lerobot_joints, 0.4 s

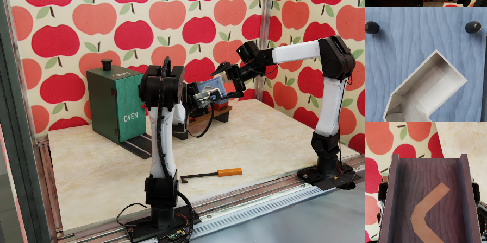R joints 17 89 73 -29 -65 62, 316 -50 262, 4 95 -31, -26 -29 -92, 92. L joints -34 93 37 61 22 64, 339 1 234, 56 -82 10, -29 -30 -91, 78. Camera -699 577 632, 83 -40 -40, -43 -90 0
{"right_j1.pos": 16.6, "right_j2.pos": 89.5, "right_j3.pos": 73.0, "right_j4.pos": -28.6, "right_j5.pos": -64.5, "right_j6.pos": 61.8, "right_grip.pos": 99, "left_j1.pos": -33.8, "left_j2.pos": 92.6, "left_j3.pos": 37.4, "left_j4.pos": 61.4, "left_j5.pos": 21.9, "left_j6.pos": 63.8, "left_grip.pos": 83}

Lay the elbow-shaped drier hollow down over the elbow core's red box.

{"right_j1.pos": 15.8, "right_j2.pos": 89.7, "right_j3.pos": 73.1, "right_j4.pos": -29.8, "right_j5.pos": -64.8, "right_j6.pos": 60.9, "right_grip.pos": 100, "left_j1.pos": -33.8, "left_j2.pos": 92.6, "left_j3.pos": 37.4, "left_j4.pos": 61.4, "left_j5.pos": 21.9, "left_j6.pos": 63.8, "left_grip.pos": 72}
